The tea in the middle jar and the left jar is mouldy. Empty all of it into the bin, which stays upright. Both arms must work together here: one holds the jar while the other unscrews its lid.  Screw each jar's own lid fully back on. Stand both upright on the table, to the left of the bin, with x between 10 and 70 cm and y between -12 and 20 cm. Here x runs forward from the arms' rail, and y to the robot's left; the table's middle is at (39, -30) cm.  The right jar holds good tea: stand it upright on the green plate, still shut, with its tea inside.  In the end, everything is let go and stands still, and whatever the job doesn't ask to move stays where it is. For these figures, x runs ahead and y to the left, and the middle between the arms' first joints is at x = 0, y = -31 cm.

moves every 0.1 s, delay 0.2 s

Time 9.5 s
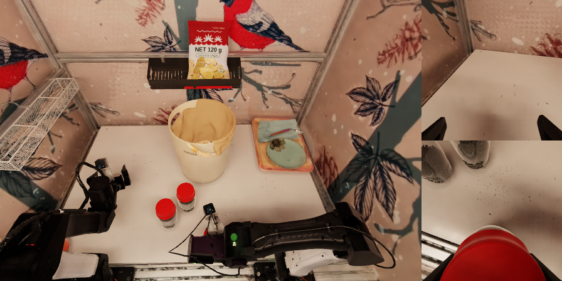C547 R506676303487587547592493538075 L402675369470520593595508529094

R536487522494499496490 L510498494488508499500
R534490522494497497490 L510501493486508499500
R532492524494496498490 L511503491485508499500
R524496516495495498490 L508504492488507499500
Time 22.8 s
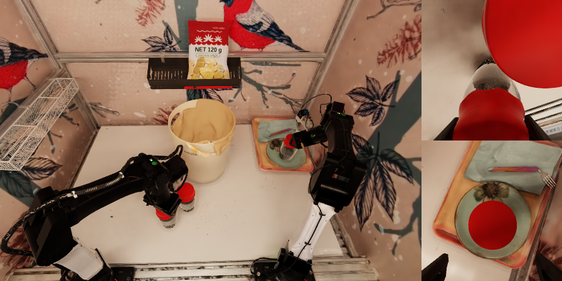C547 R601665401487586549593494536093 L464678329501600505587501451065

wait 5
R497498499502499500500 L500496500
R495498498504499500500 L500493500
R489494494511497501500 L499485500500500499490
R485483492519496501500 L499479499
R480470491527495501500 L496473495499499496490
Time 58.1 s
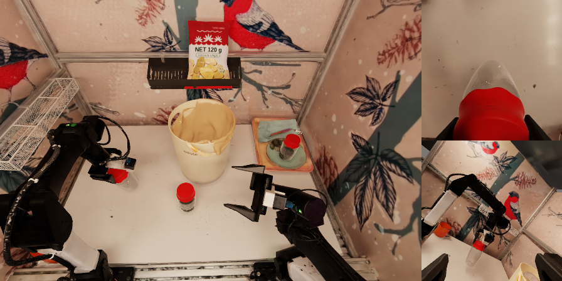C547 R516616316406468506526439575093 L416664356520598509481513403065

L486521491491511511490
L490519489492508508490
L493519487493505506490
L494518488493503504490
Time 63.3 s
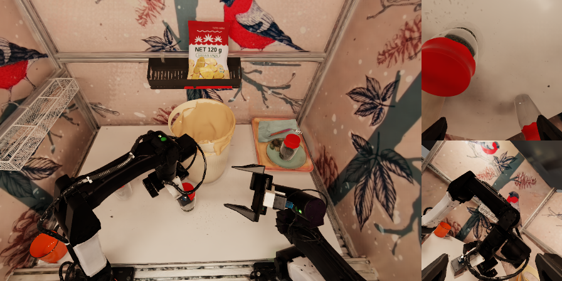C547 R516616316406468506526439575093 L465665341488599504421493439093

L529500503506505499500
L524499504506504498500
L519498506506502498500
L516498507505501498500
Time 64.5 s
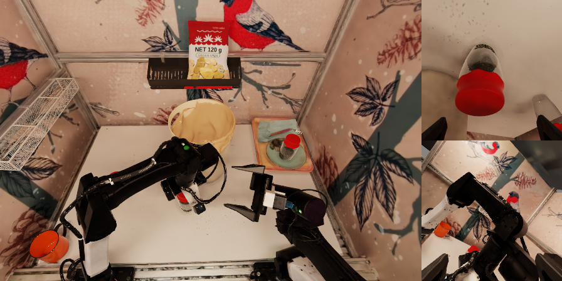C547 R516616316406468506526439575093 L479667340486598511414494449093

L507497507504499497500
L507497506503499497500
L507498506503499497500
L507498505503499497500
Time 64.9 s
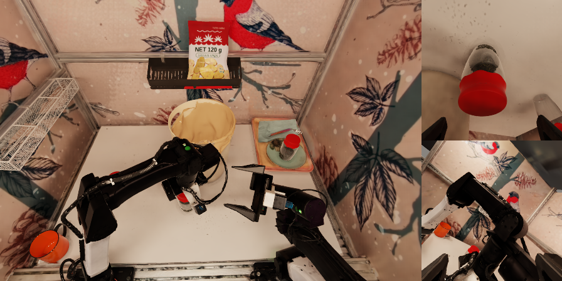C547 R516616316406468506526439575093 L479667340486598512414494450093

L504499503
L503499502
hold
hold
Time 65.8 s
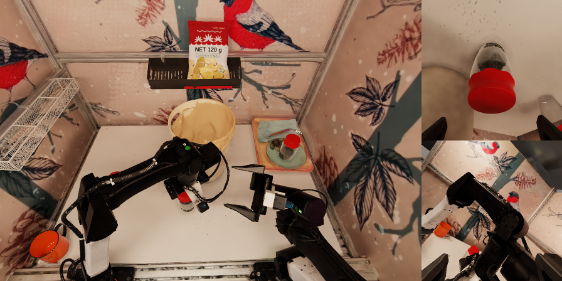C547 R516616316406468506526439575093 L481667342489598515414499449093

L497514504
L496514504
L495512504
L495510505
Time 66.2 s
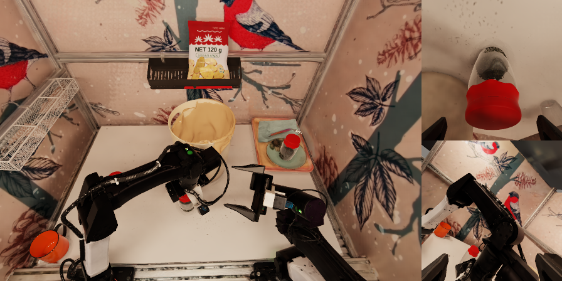C547 R516616316406468506526439575093 L482673342489598515414498449093

L494510504
L494510504
L494508503
L494506502
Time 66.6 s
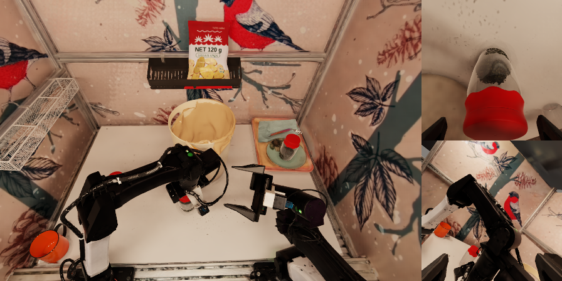C547 R516616316406468506526439575093 L481676343489598515414499448093

L494505502
L494504501
L494503501
L493503500
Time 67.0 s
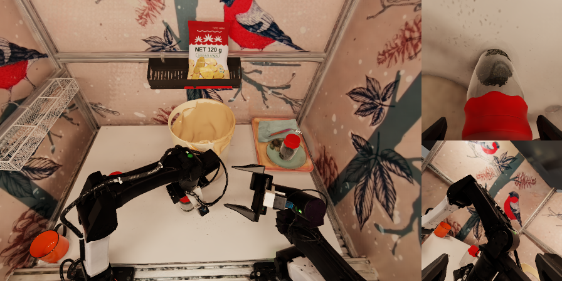C547 R516616316406468506526439575093 L481677343490598515414499449093

L493502500
L493502500
L494500500
L496500499
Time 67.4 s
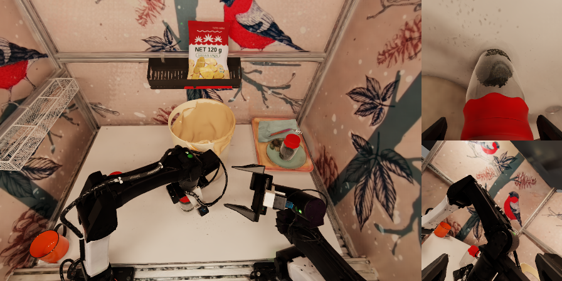C547 R516616316406468506526439575093 L481678344490598515414499449093

L498499499
L500497499
L500496500
L500496500
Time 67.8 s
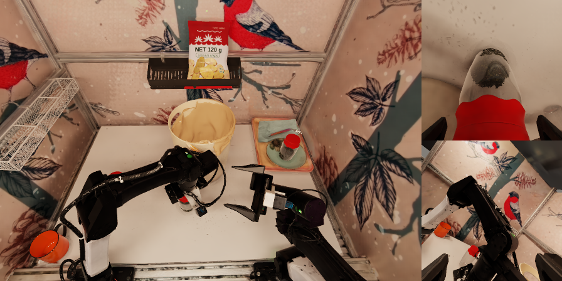C547 R516616316406468506526439575093 L480679343488598514414497449093

L500496500
L501498500
hold
hold
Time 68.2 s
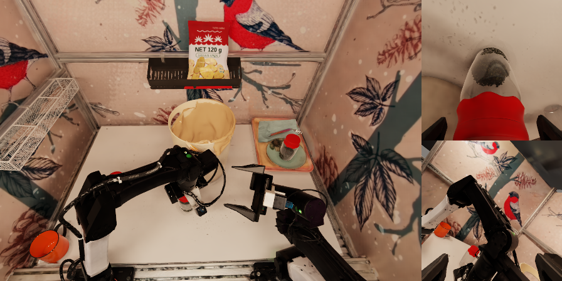C547 R516616316406468506526439575093 L480678343489598515414498449093

hold
L500500500500501500460
L500500500500501500460
L500500500500500500460
L500500500500500500460
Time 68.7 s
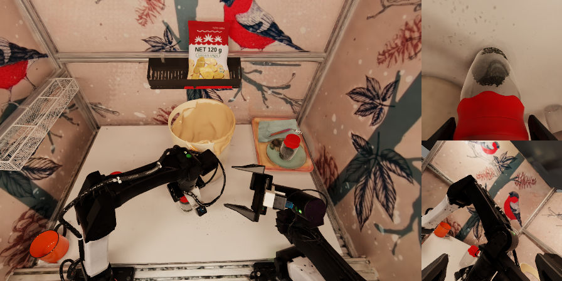C547 R516616316406468506526439575093 L480678343489598515414498449070

L500500500500500500460
L500500500500500500460
hold
hold
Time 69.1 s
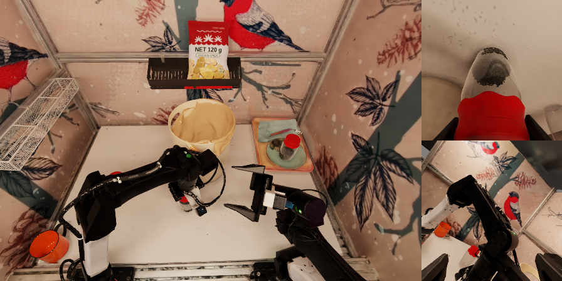C547 R516616316406468506526439575093 L480678343489598515414498449066

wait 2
R500500499498499500500 L500493500
R500500499497499500500 L500486500
R500500498493498500500 L498472496501500498490
R500500498490497500500 L496461492501499495490
R500501499490497500500 L494462490500499495490
R499501500488496500500 L491460484500499491490
R499502499486496501500 L490461479499499488490
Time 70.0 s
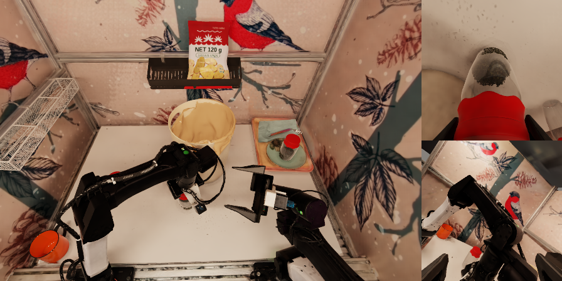C547 R516616315406468506525442578093 L479671343491598516414501449066

R499502499484495501500 L488462475498498486490
R500502498483495501500 L487463473498498485490
R500501499483495501500 L488466472497497484490
R499501498483495501500 L490469473497498484490
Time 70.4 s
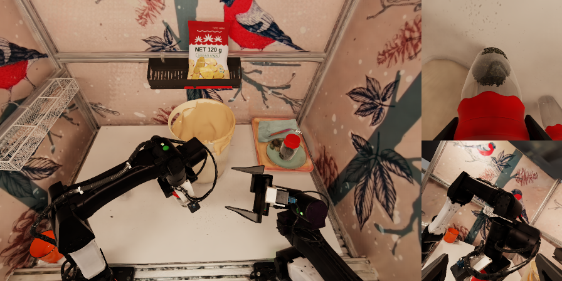C547 R516616315405468507522451584093 L476658338504598519415513450066

R499501498482495501500 L492469473497498482490
R499502498482495501500 L494468474497499481490
R499502499482495501500 L496470476497499482490
R499502500481495501500 L499468477497500481490
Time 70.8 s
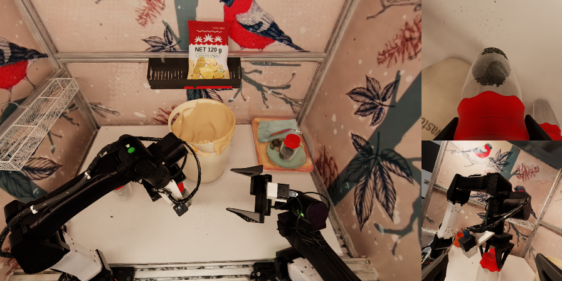C547 R516615313405469506518464591093 L472645330520596521419528449066

R499502499480495501500 L501467478497500479490
R500501499483495501500 L503470482498501481490
R500502499482495501500 L505465482499502478490
R499502499480494501500 L508461482500503476490
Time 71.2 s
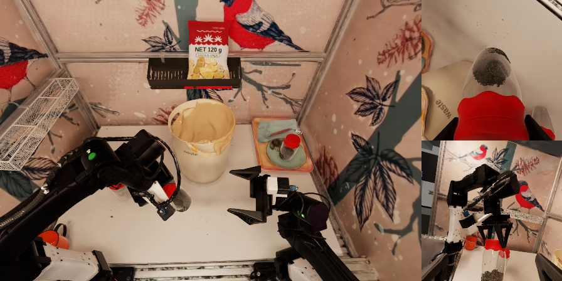C547 R516615313405469507514479597093 L468635323536591521425542449066

R500502499484496501500 L510469487499503480490
R500501498483495501500 L514465489501504477490
R500501497481495501500 L518461491502505474490
R498501498480494501500 L522457492504506471490
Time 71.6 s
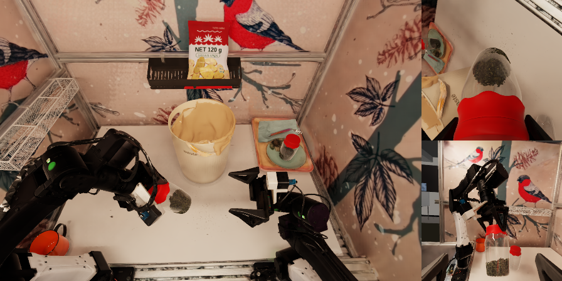C547 R517616312405470507509494599093 L467627317551583521432554451066

R497501498481495501500 L523457492505508470490
R497501500485496501500 L522468495504507476490
R496500501488498500500 L524472499504508478490
R495499502492499500500 L525473500504508478490
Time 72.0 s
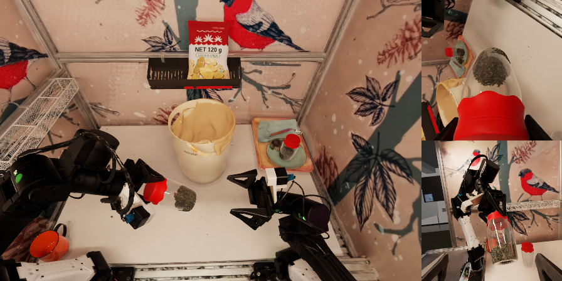C547 R516616311404471506504510599093 L468617313569569522443570456066

R494497501494499500500 L525473501505508479490
R496495502497500501500 L521474501505507482490
R497493501 L520473500505506482490
R497491500 L518476501505506483490
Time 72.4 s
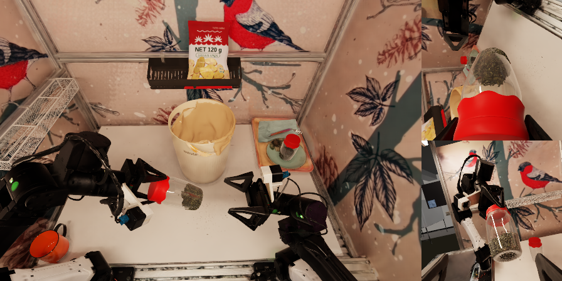C547 R515617311404473507501521598093 L471614312579559520451578461066

R496490500503501501500 L518477501505506483490
R496489500504501501500 L518476501505507483490
R498490500504501501500 L516477501505506486490
R498491500504501501500 L515478501505505487490
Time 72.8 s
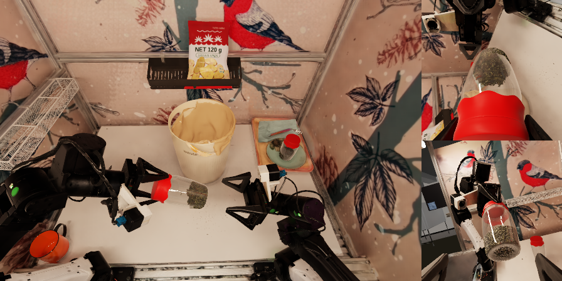C547 R513617311404473507501524597093 L473612312585550518458584465066

R498491500503501501500 L514478500505505487490
R498491499503501501500 L513481500504505488490
R499491500504501501500 L511482500503504490490
R500491499504501501500 L510483501502503492490
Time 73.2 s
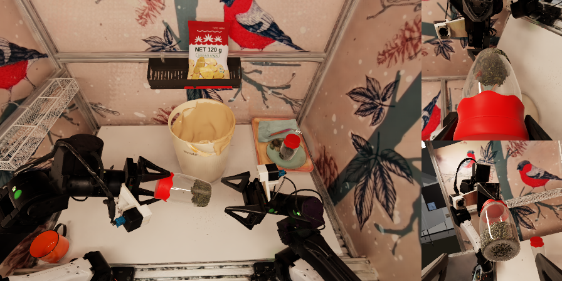C547 R513617311404473508501524597093 L475610312588544517463587469066

R500491499504501501500 L509485502502503493490
R500491498504500501500 L509485502502502493490
R500492498504500501500 L509485502502502493490
R500496499 L508487502502502494490
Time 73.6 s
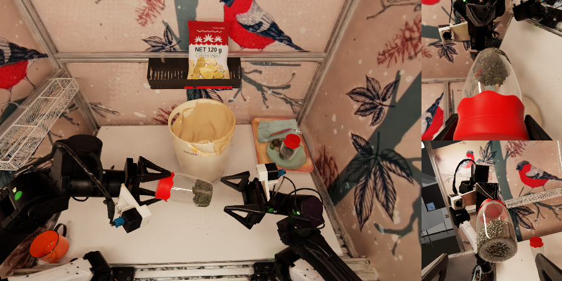C547 R512616311404473508502523597093 L476609311590541516465589470066

L506491502502502496490
L504494501501501497490
L501497501
hold
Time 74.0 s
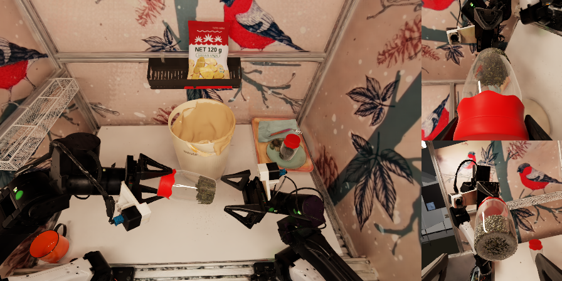C547 R512615311404472508502521598093 L477606312592537515469591472066

hold
hold
L499502500
hold
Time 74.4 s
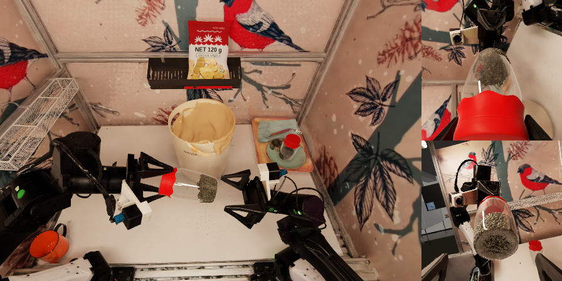C547 R512615311404471508502520598093 L478605312592535515470591472066

L499502500
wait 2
R489499501
R480497502
R482497504
R484499510499505499500
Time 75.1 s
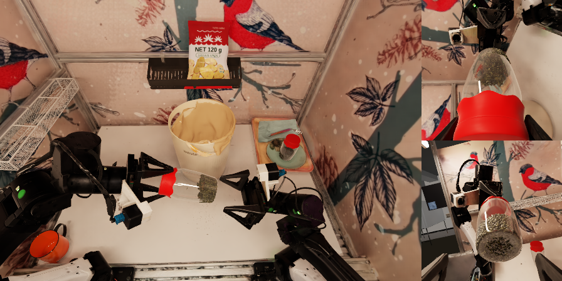C547 R511614310404471505499520598093 L478606312592535515470591472066

R485500511499506499500
R485499510499505500500
R487500509499504500500
R490501509499504500500
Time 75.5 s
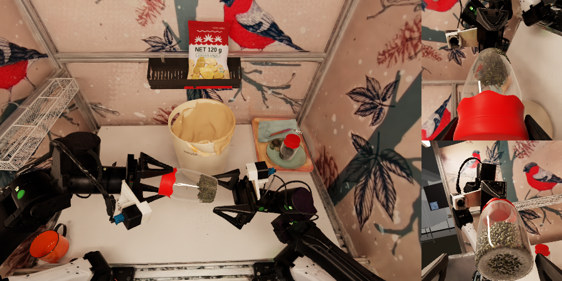C547 R505613310404471504498520598093 L478605312592535515470591472066

R492499507500504500500
R492497505500503500500
R493496504500503500500
R494497504
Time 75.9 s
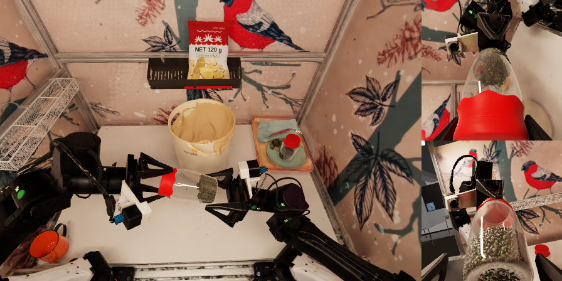C547 R501613311404472505499521598093 L478606312592536515469591472066

R495499505
R497499504500503500460
R499500504500502500460
R500499502501502500460
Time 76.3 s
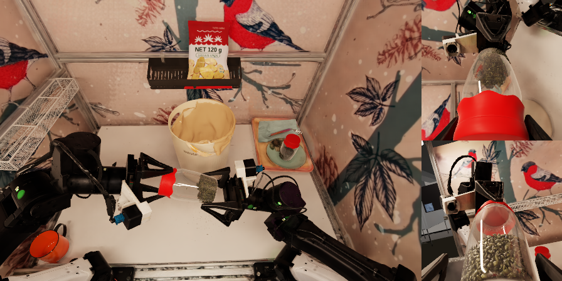C547 R499612311404472506500521598084 L478606312592536515469591472066

R500500501501501500460
R501499500501501500460
R500500501501501500460
R500500501506502499490 L501500501492497501490
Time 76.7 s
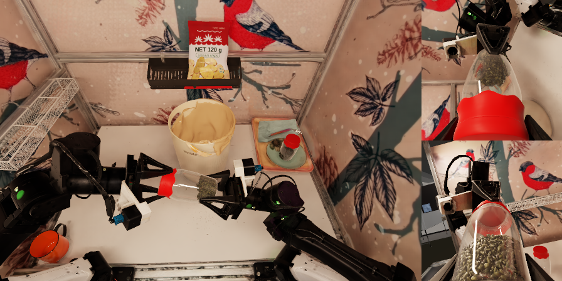C547 R498613312404472507501521598065 L478606312592536515469591472066

R500500501511504499490 L501500501484495501490
R500499500515505499490 L500499500477493501490
R500500501517506499490 L499497498474492501490
R500501501518506499490 L498498498472491501490
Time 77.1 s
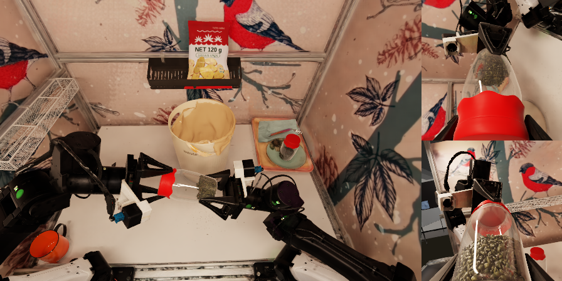C547 R498613312404472507503515599065 L478606312592537515470589465066

R500501500519506499490 L499498497471491501490
R500501499519505498490 L499498496470491501490
R500501499520505498490 L499499496470492501490
R500501499520505498490 L499499495470492500490
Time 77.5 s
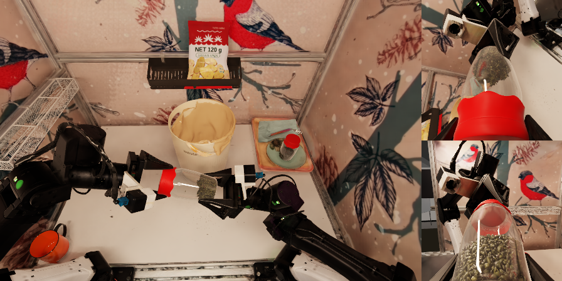C547 R498613313405471508509498600065 L478605312590542513473576441066

R500501498520505498490 L500499495470492500490
R500500497520504499490 L501500495469492500490
R500500497520504499490 L501499495469492500490
R500499497515503499490 L502499495477495500490
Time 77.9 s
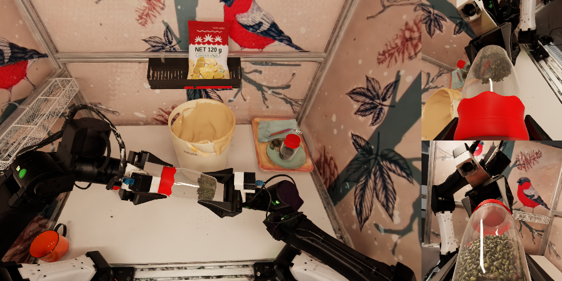C547 R498613313405470509515480597065 L478605313588546510479556420066

R501499496510501499490 L502499495485498500490
R501499496505500500490 L502498495491500499490
R501499497 L502498495494501499490
R501499497 L502497495496502498490
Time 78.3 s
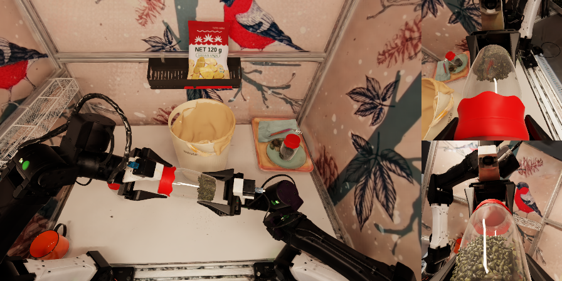C547 R498613313405470509519467593065 L478605313587549507485539409066

R501498497 L502497496497502499490
R501499497 L502497496498502499490
R501499497 L502497496
R500499498 L501498497
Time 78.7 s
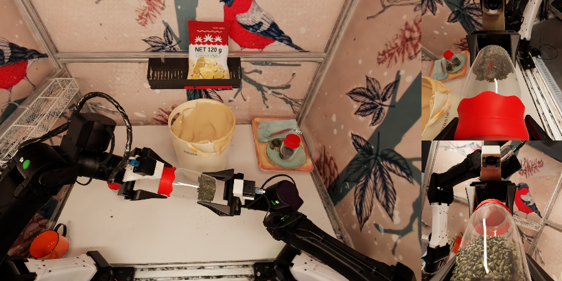C547 R498613313405470509519466592065 L478605313587549506486536408066

L501499498
hold
hold
L494498500500501500490
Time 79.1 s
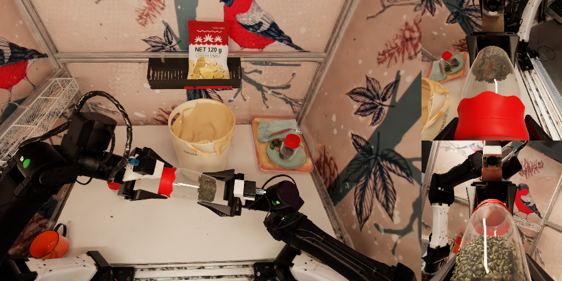C547 R498613313405470508519466592065 L478605313588548505485535408066

L487496501499502501490
L474493501502496499490
L463491500506490498490
R499502499 L470494498507491499490
R502500506500501498490 L471496495507490499490
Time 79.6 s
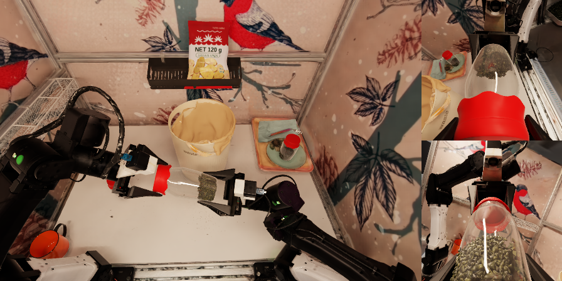C547 R498612313405469509520466592065 L474603314588547506488535407066

R504498515500505497490 L472500497506488499490
R509493529500511495490 L478504501503489501490
R514489540500516494490 L487506500501494502490
R514490538500516494490 L495507500
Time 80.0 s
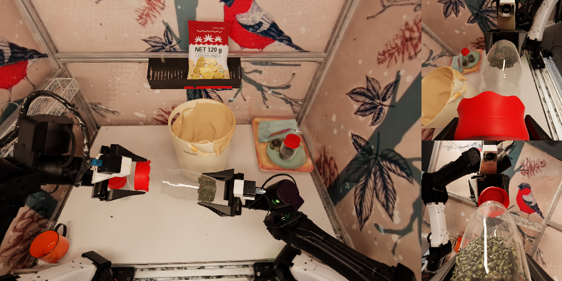C547 R498613314405471508518465592065 L464598312588542522502544410066

R514495539500517492490 L498509503498499503490
R514499541499517491490 L498508503498499503490
R515499541499517491490 L498507502
R517500543499518490490 L497506501
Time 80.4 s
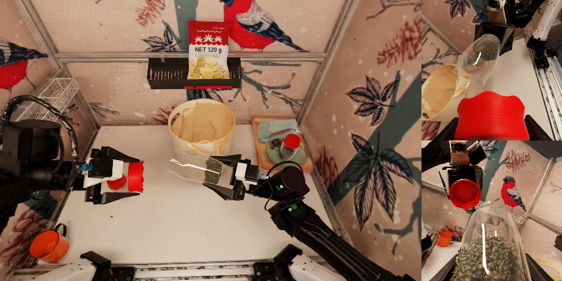C547 R502609324405476522530462587065 L462598311588540525504546411066

R518501545499519489490 L498505501
R517502540499518490490 L498504501
R517505542499519489490 L499503501
R519508544499520487490 L499502501
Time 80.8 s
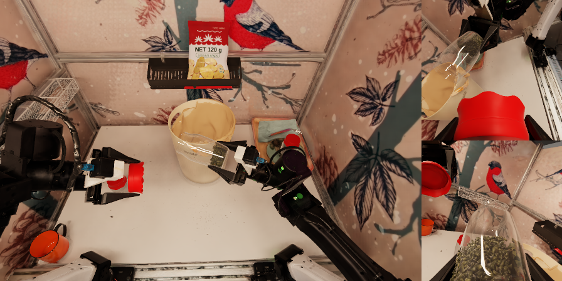C547 R506607336408485537540458582065 L462599311587542524504545411066

R517506538500518489490
R519509539500519487490
R520512540500520485490
R518508534500517488490
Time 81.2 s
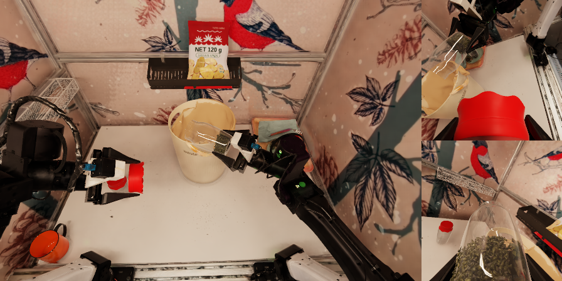C547 R509608347414495550547454576065 L462599311587543525504544410066

R520511535499519486490
R522514536499520484490
R521511540499519480490
R519510541498518478490
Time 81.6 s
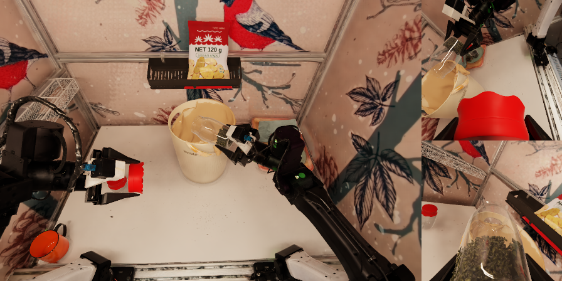C547 R512611356422506562551449569065 L461599311587543525504544411066

R512504537497512475490
R505499533496507474490
R501498527495502472490
R497502520493499472490
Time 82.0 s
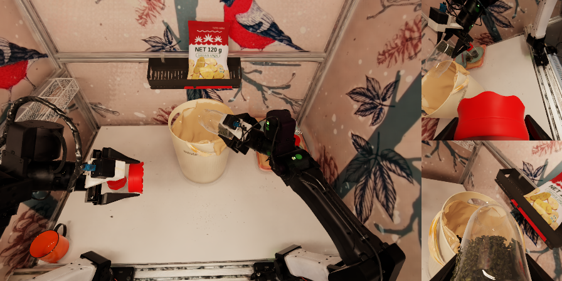C547 R514612369434522572548439563065 L461599311587543525504544411066

R501510510493499478490
R502516505492497478490
R502518504491496476490
R501512504494496481490
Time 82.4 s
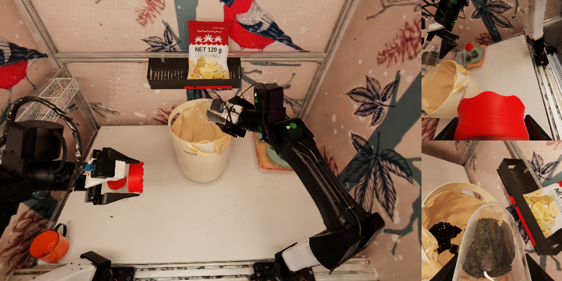C547 R512608376440538570532432566065 L461599311587543525504544411066

R501515502494495480490
R503520497492494479490
R502515499494495482490
R503518498494495483490
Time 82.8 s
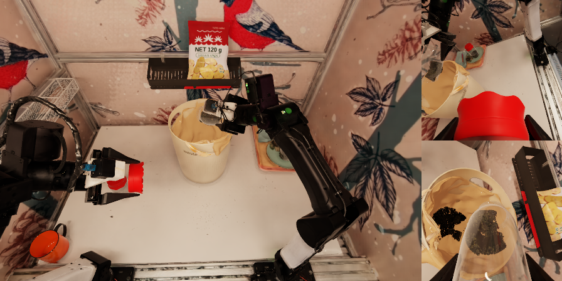C547 R510609377444552564516431570065 L461599311587543525504544411066

R506521495493495482490
R505518496494494483490
R505517496495495485490
R506518495494496487490
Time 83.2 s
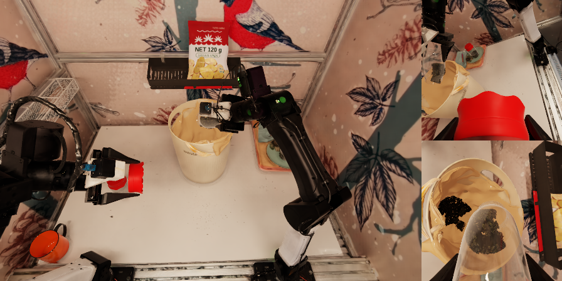C547 R509611378449562559501432573065 L461599311587543525504544411066

R506515495484514503490
R505511498475533519490
R505510498466549531490
R504508500463557537490
